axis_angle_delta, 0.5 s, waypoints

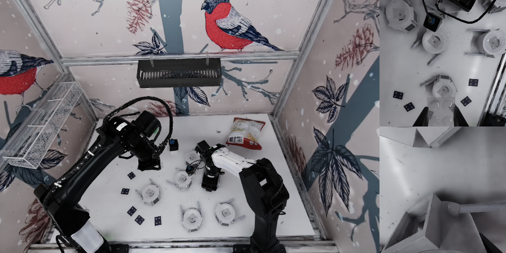R 287 -133 40, -2 2 -100, 97 -23 -2, 78. L 260 81 259, 6 -28 -96, -97 -26 1, 28. Camera -97 -62 895, 65 2 -76, 0 -100 -3

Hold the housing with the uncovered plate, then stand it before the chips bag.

right position: 0.0 1.0 6.0; rotation: 0.85 -0.20 -0.50 26.7; gripper: 6.6
left position: 0.0 0.0 0.0; gripper: 2.2
